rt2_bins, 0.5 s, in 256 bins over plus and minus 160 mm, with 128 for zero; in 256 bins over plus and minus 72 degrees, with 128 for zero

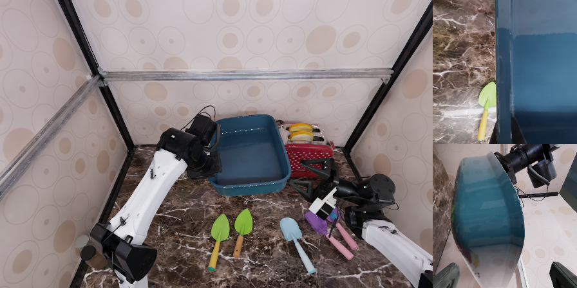R 336 -156 326, 33 94 10, 3 -12 99, 88. L 369 103 284, 33 -27 -90, 4 -95 30, 3. Camera -50 65 847, 70 4 -72, 3 -100 -2

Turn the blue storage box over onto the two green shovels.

0 137 145 123 130 132 130 0 128 128 128 128 128 128 255
